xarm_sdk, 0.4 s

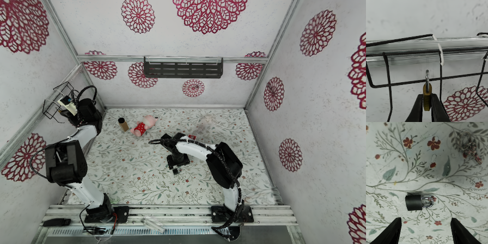R 233 -40 63, -1 -1 -100, 29 -96 1, 65. L 408 548 306, 18 98 -1, 98 -18 -2, 11. Camera -135 -57 878, 65 -1 -76, 0 -100 1
right.set_servo_cartesian([232.7, -39.6, 63.3, 179.3, 0.5, 17.0])
right.set_gripper_position(591)
left.set_servo_cartesian([407.8, 548.1, 306.4, -121.9, -88.8, 21.7])
left.set_gripper_position(98)

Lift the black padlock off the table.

right.set_servo_cartesian([233.0, -39.5, 63.2, 179.3, 0.5, 17.0])
right.set_gripper_position(594)
left.set_servo_cartesian([404.4, 536.4, 306.2, -105.1, -89.3, 6.4])
left.set_gripper_position(0)
